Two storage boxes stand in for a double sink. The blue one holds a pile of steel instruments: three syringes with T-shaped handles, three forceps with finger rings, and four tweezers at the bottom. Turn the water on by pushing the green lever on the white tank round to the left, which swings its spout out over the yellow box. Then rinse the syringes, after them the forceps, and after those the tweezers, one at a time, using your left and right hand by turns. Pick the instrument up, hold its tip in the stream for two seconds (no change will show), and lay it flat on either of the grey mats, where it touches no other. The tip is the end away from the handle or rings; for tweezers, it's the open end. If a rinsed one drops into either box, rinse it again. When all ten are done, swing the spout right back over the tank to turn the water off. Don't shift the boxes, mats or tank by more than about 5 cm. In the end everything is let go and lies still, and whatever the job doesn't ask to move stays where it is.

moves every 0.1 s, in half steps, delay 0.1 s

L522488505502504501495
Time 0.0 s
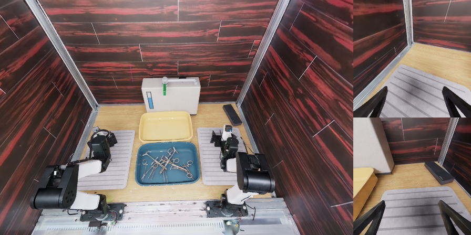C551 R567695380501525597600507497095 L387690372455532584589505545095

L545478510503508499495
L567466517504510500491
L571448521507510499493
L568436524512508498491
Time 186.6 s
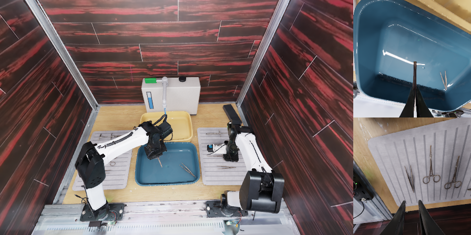C551 R566692335502600499522501598024 L471692341503600501589497545004

R446498488498558504500 L482488579498450484496
R446498488498560504505 L486490581498450484496
R446498488498558504505 L487492581499448482496
R447498491498558504500 L491494583499448482496
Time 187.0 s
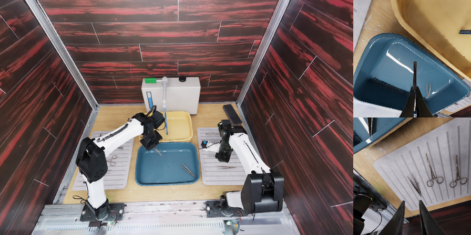C551 R558691335501600499545500589026 L466691354508600503574492566004

R447498491498558504500 L496496583499448482496
R463498495498544504500 L503498586499448482496
R478498495498530504500 L505500587499448482496
R493500497497518503500 L508500588498448484496
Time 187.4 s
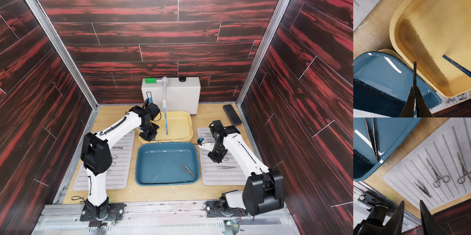C551 R551691334501600500562500578028 L464691366512599506557488582004

R493502497497510503500 L510502585498448484496
R493502497497506503500 L509502556497462488496
R494502498 L508504542496466490496
R494502498 L508502538496468490496
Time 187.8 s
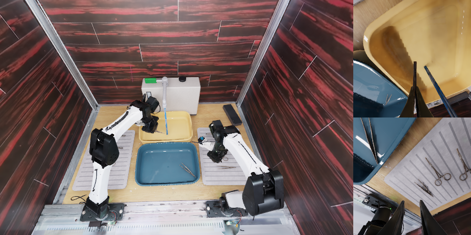C551 R550691333500600499569500573028 L465692381516598512533483593004

R496502498 L508502542496468490496
L504504532495474491496
L501504524492478492496
L501504518494482493496
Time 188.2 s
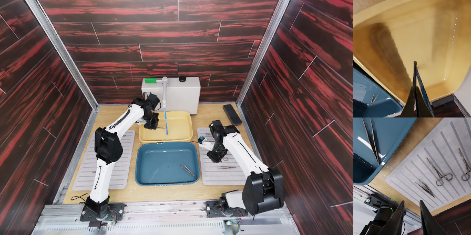C551 R550691333499600498569502572028 L466692388517597515519481596004

L503502519494484493496
L503504514494486493496
L503504514494486493496
L501506513494486493496
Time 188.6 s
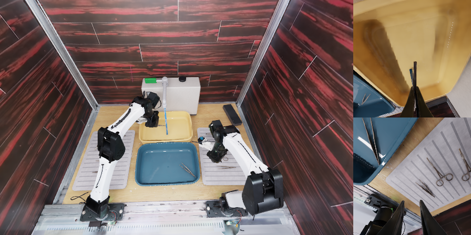C551 R550691333499600498569502572028 L467692392518597517512481597004

L501506513494486493496
L501504509495490496496
L500504504495494496496
L501504498495496496496
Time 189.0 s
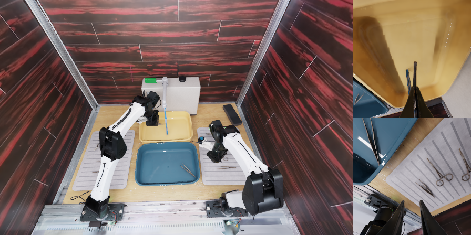C551 R550691333499600498569502572028 L467693394518597518506481598004

L502504496495498496496
L501504498495498496496
L502504496495498496496
L499504497495498496496
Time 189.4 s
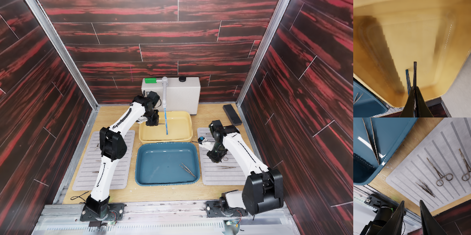C551 R550691333499600498569502572028 L467693394518597518505481598004

hold
hold
hold
hold
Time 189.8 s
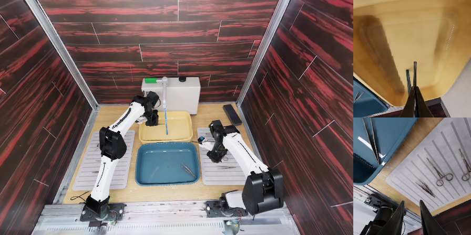C551 R550691333499600498569502572028 L467693394519597516504483598004

hold
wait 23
L484500482499500502496
L465500464498500504496
L445498444498500506496
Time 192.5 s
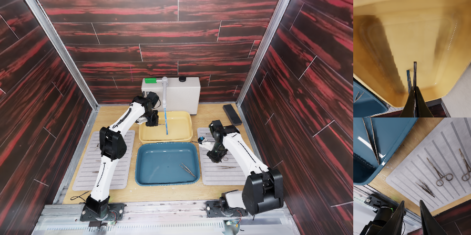C551 R550691333499600498569502572028 L466696392518597513504486599004

L437472448504498502496
L436454456512498498496
L435458458513500499496
L436472451511500500496
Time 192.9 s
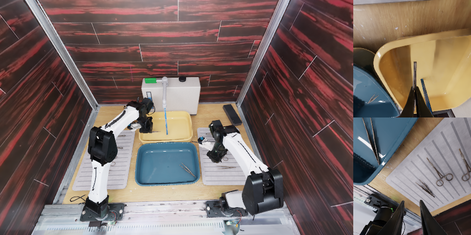C551 R550691333499600498569502572028 L458698382515599508503492600004

L437482449507500503496
L435484449507500503496
L433484448507502505496
L432484445507502505496
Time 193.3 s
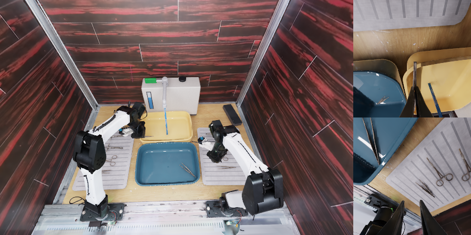C551 R550691333499600498569502572028 L448696373514599507502493600004

L432484445507502505496
L431486443506502507496
L430488440504502506496
L430490440503502508496
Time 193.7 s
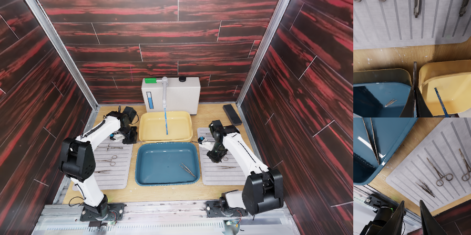C551 R550691333499600498569502572028 L437696362513599506501494600004

L429494437503502508496
L429496436503502508496
L428496433501502507496
L428496433501502509496
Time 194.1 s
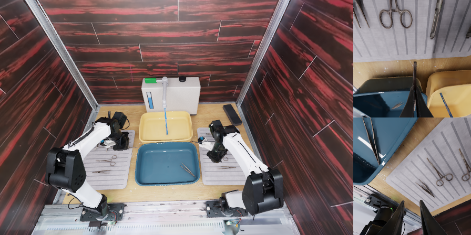C551 R550691333499600498569502572028 L428695354511599506500494600004

L429498431501504509496
L430500425498504510496
L429502422496504509496
L429504422493504510496
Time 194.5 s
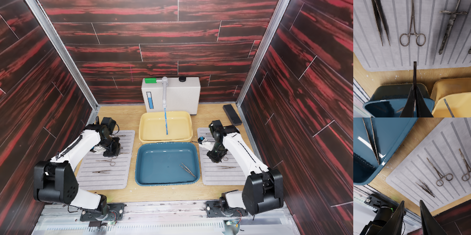C551 R550691333499600498569502572028 L416695344509599506498494600004

L429506420493504510496
R473502497 L432514419493506510496
R446504495 L435522418493506510496
R422510493 L439534422492506510496
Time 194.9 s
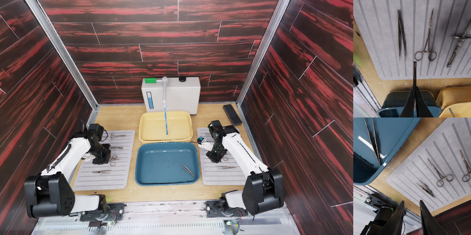C551 R548691333499600498567502574028 L405696334506600505496495600004

R419512496502508501500 L443544428492508510496
R417512502504512502500 L447554436493508510496
R415512506506514502500 L450560444496508509496
R415514510507514503500 L455560457500508511496
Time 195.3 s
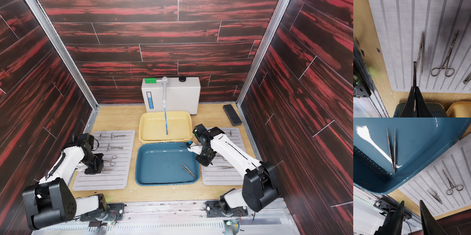C551 R535694329501600495564503577028 L397703323504600499495501600004

R421512512509514504500 L461554468502508512496
R437508515508516506500 L469542480504508510496
R447504517508514506500 L476530490505508509496
R454502517507514505500 L483524495505506509496
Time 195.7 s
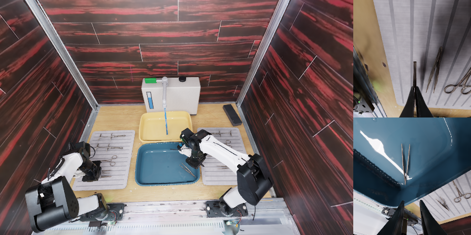C551 R525697328502600495564502577028 L393710318503600497495503600004

R455502514507510505500 L487520495503504508496
R460502513507508505500 L490520492501504507496
R467502512505508504500 L491516490500502506496
R474498515505508504500 L492516488
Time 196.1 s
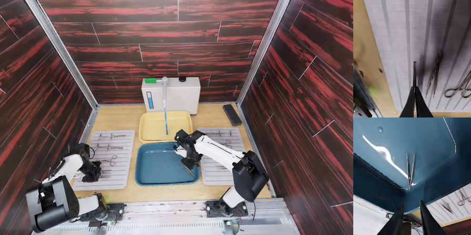C551 R519699328502600496566502575028 L391713318501600500497500600004

R481496514505508504500 L493518486
R486494513507506505500 L494524484
R486494512505506504500 L494528484
R488494512505504504500 L493526486
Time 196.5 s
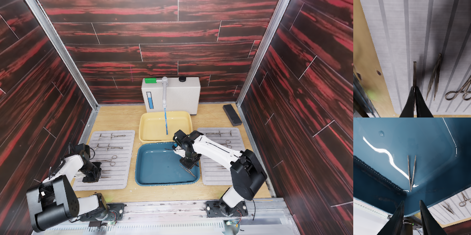C551 R518699329502600496567502574028 L391714318501600501497499600004

R488494512505504504500 L494518489
R492496510505504504500 L494512489
R493498506 L495510487
R497498503 L495510485
